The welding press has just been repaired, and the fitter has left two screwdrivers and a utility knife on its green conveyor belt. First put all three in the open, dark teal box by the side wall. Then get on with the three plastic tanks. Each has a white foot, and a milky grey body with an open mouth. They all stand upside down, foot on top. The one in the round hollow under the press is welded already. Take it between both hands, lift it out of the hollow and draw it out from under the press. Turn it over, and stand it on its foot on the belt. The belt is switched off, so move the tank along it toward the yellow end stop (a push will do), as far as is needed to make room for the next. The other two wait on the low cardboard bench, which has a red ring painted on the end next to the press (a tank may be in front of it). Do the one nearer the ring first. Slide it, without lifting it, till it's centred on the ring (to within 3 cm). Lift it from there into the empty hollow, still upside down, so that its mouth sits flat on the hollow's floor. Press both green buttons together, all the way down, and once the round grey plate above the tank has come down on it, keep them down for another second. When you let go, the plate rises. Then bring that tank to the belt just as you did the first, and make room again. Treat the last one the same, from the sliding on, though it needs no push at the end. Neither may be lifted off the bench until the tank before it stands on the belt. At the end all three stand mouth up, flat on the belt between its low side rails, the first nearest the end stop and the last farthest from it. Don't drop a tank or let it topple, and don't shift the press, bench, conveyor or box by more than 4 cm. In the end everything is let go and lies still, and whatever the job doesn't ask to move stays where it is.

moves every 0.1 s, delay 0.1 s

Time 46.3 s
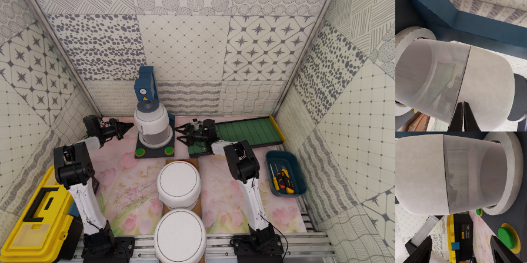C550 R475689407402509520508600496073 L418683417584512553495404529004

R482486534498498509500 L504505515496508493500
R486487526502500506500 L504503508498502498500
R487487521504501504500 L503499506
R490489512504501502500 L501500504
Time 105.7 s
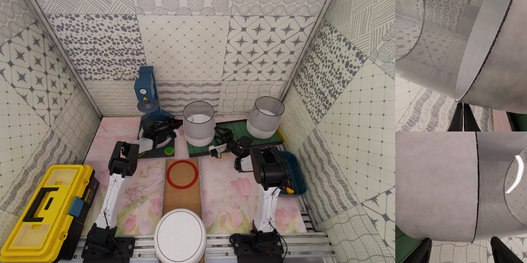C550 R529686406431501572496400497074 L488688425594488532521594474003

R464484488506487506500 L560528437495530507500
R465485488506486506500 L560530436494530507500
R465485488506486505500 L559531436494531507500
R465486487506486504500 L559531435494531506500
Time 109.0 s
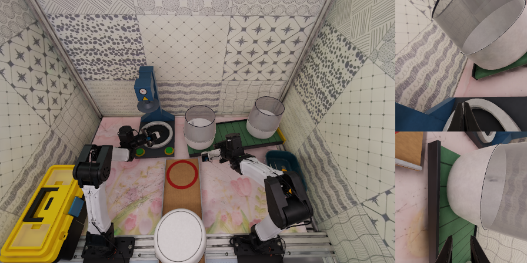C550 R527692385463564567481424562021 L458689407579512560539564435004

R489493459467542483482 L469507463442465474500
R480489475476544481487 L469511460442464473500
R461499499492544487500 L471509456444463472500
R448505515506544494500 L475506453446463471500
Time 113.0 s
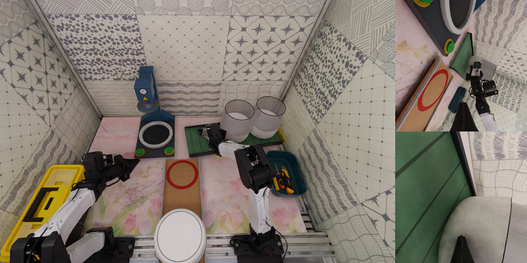C550 R541702418527554580523416549000 L439679358559542568509412546000

R504495501
R502496501
R502496501
R502496501
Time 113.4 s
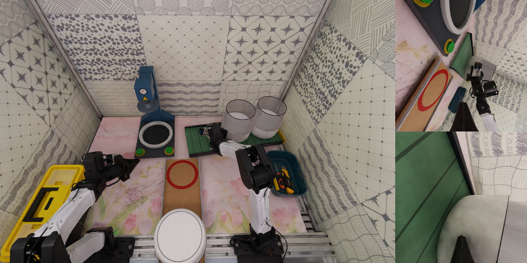C550 R542701418527553580524416548000 L439679358559542568509412546000

R500493487500504499500
R498489472498507498500
R489480452497507497500
R478476437496504498500
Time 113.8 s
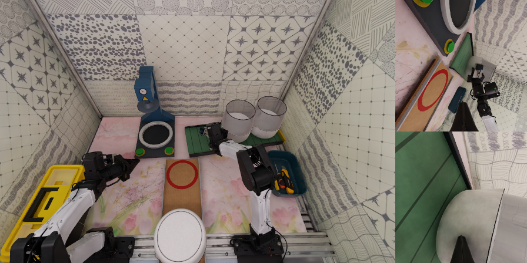C550 R543697414532552579526415545000 L439679358559542568509412546000

R468482425494498500500
R457494419490492502500
R459505415486489502500
R466509415485488502500
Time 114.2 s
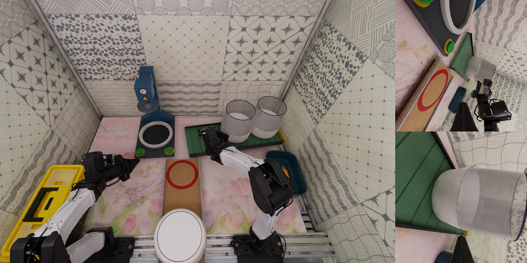C550 R540680394538547580529412538000 L439679358559542568509412546000

R472510413485487501500
R475509412485486500500
R475507412485483498500
R477507413486481497500
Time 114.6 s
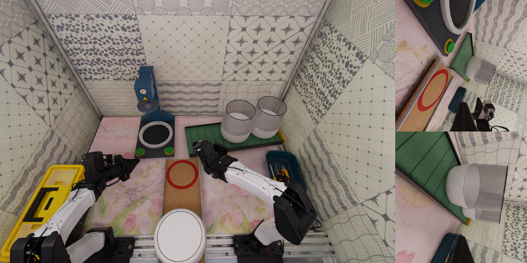C550 R534672370529549582528413541000 L439679358559542568509412546000

R479508414486478495500
R482508415487477494500
R482506417488473493500
R482505418489471492500
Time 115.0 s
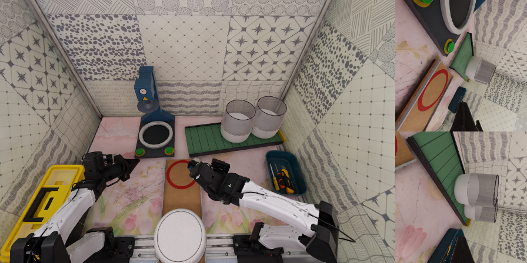C550 R528663346511549587522414546000 L439679358559542568509412546000

R481504419491467492500
R480502420492464493500
R479501419493462494500
R479501418494461495500
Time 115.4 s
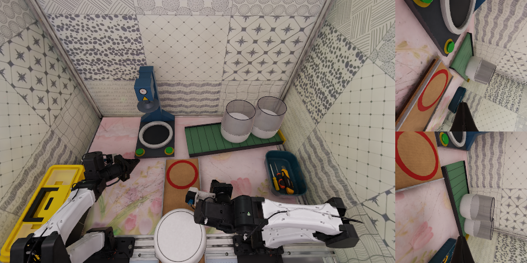C550 R521657321479549585506414551000 L439679358559542568509412546000

R478505416494462494500
R479508415495464493500
R479511414496469492500
R480513412498472492500
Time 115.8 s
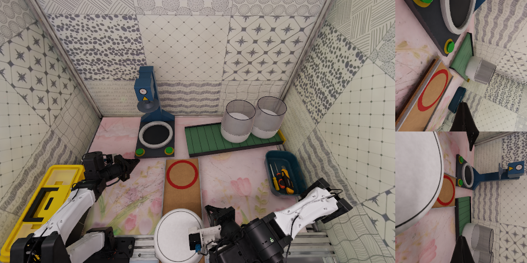C550 R513652296444547568491415552000 L439679358559542568509412546000

R479517409499477493500
R480519406498481495500
R477532408497485497500
R474544410495488499500
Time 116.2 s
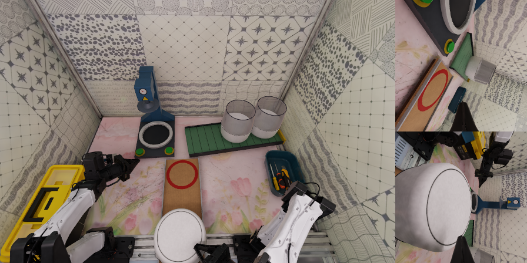C550 R505653267428546552480415548000 L439679358559542568509412546000

R474567431497491498500
R475580446497493498500
R482588468500494495500
R486589479503495492500
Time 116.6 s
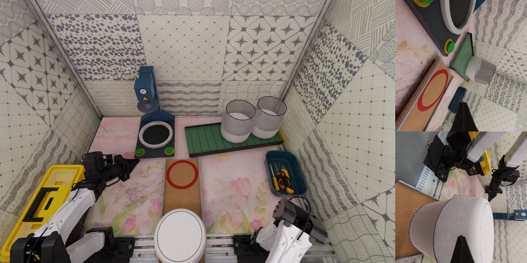C550 R496667251423543547482415549000 L439679358559542568509412546000

R490579489503495491500
R493570494503494490500
R502563503505494488500
R508561510507495485500
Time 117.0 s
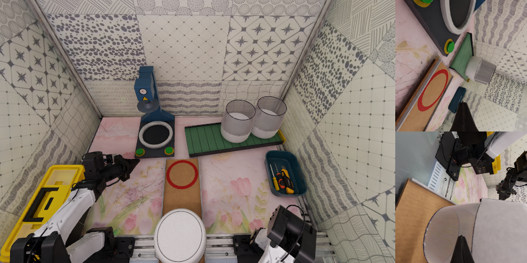C550 R492686252424541550483413546000 L439679358559542568509412546000

R510550505507495485500
R509539497505494486500
R508530490503494487500
R509528491503494487500
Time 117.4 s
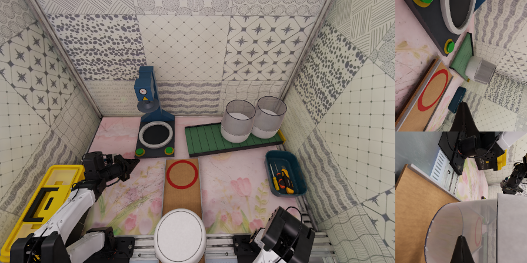C550 R492693256425541552482412544000 L439679358559542568509412546000

R510529492503494486500
R510528492503494487500
R509526493503494488500
R509520494501495490500
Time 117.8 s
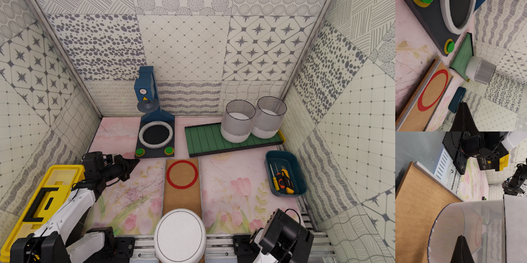C550 R493696256426543552478411541000 L439679358559542568509412546000

R506513494499496493500
R503506495498498496500
R502503498
R501501500
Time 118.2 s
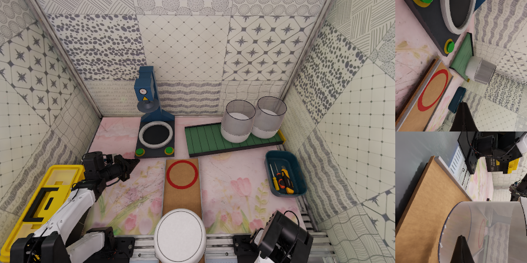C550 R494699255427548550471413540000 L439679358559542568509412546000

hold
hold
hold
R500499506500499500500
R499499511500497500500
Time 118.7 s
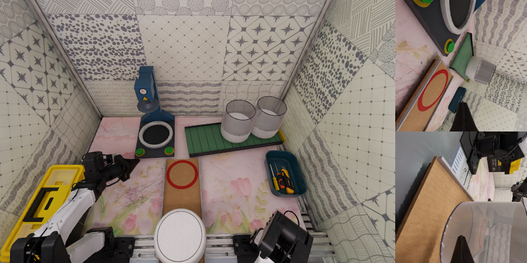C550 R494700255428548549470414540000 L439679358559542568509412546000

R501500518499497498500
R499497521497498498500
R495495528493500496500
R493497539493501493500
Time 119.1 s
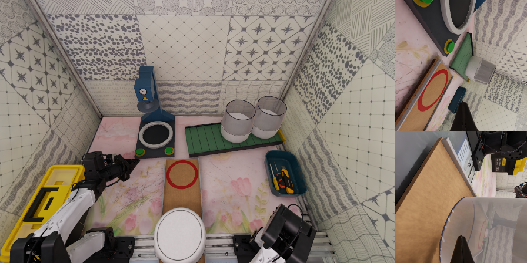C550 R496702260428552547464415539000 L439679358559542568509412546000

R492497547493503494500
R491496549493503495500
R490496547494503498500
R487493548494503501500
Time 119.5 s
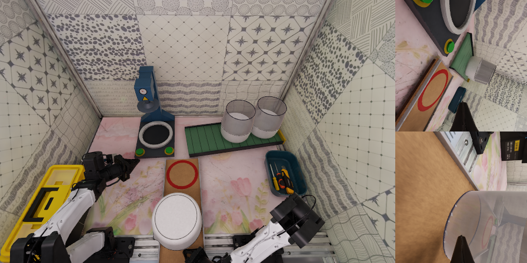C550 R495702275436561547460422547000 L439679358559542568509412546000

R485489549495502506500
R483486549496502508500
R482482550499501512500
R480480550501500513500
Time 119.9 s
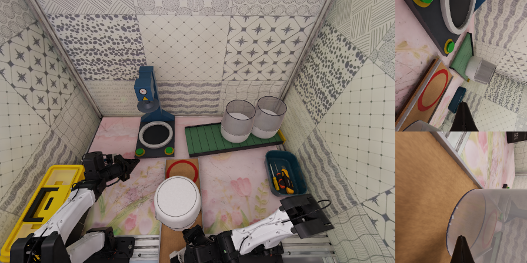C550 R493703292440565548462425554000 L439679358559542568509412546000

R479477551504499516500
R478473554507499518500
R478469555511498519500
R477467556514497519500
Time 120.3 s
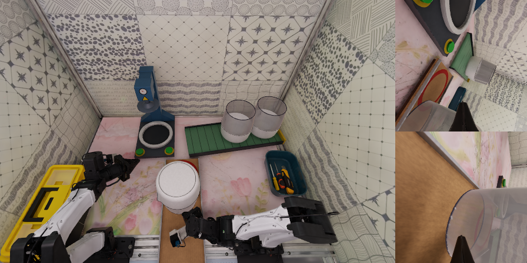C550 R492702308438561550468423555000 L439679358559542568509412546000

R479467557517496519500
R482467557519496518500
R489475553517498514500
R493481549516500511500
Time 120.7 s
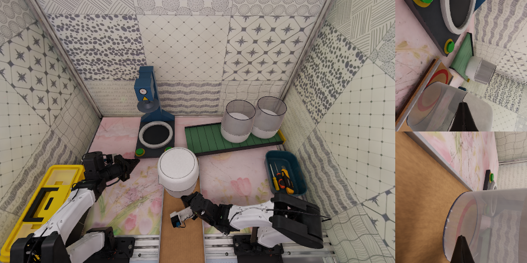C550 R489702326435551556474416547000 L439679358559542568509412546000

R497493528506500507500
R500504510498499503500
R504504482482493504500
R510506462467488505500
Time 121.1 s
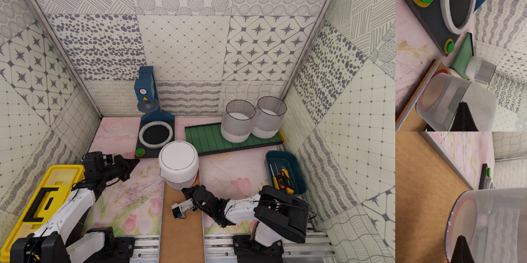C550 R490705333434549557475414545000 L439679358559542568509412546000

R515480452453488516500
R518457448444490525500
R517449469443501533500 L501496502502500499500
R512450490444509536500 L501491504504501498500
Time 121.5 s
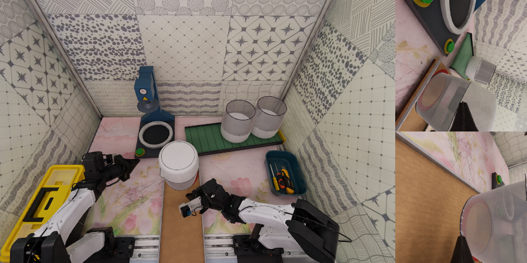C550 R496697324423555533483433573000 L439679358559542568509412546000

R511463503443513534500 L508487504507503494500
R511467508443513533500 L514483505511506489500
R513465510444511533500 L520486503511508487514
R514464510445509534500 L522488502510509486505
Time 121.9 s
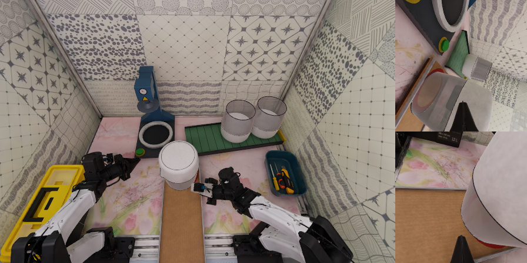C550 R503689328414546521514481597000 L441678358562536569506409541001

R515463514447507534500 L523488501510510487500
R516461517450506534500 L524488500510511487500
R516462525454506533514 L524488499510512488505
R514462531459507531508 L523489498510512488505
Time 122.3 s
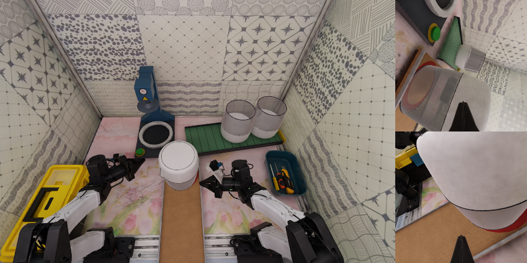C550 R510686335406531516528542586001 L446678358572524566499407536001

R509463533464507530521 L523489497510513489505
R505463533469508528514 L523489496509513489505
R501467528469506526528 L523489495508514490506
R500471524469503525519 L522491495508514490505
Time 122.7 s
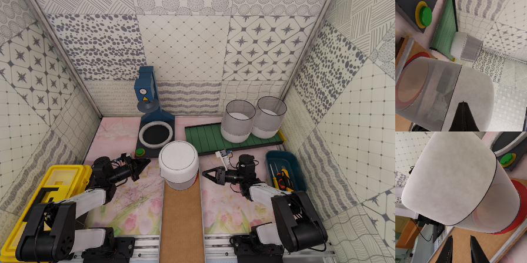C550 R513682345403515518523582553028 L453679358580514558493405532002

R500478521467500524527 L520501496503512492505
R501482521466499522518 L519511497498510494500
R501485522471498518523 L513506497499507496500
R500486523477498515514 L508500498500505497500
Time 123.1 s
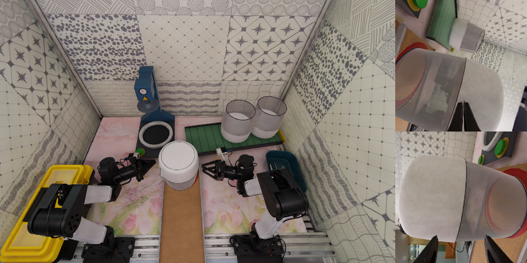C550 R512684352402505518507599512062 L458683358587509549490406533004

R496489520489498509509 L504495499502503498500
R493492516499499504500 L504496499
R495489509505499502500 L503497500
R497489505507499502500 L503498500
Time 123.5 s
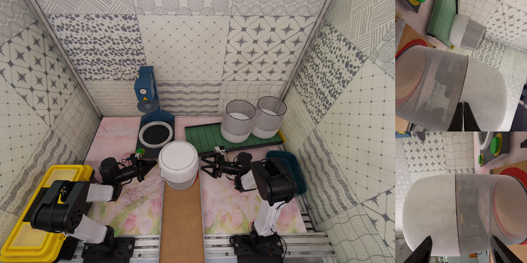C550 R511684358401501517500600493073 L459682357588507547490406533004

R499492502506499501500 L503498500
R499492502505499501500 L502499500
R499491502506500501500 L501498501
R499491502506500501500
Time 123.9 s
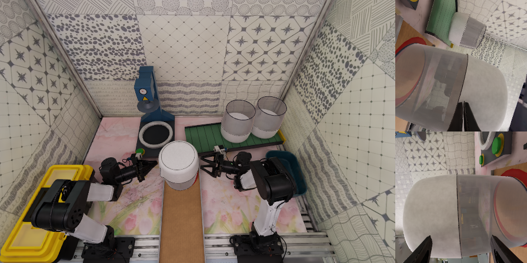C550 R510684359401500517499600493073 L460682357588507546490406533004

R500492502506500501500
R500493501505500501500
R500495501503500501500
hold
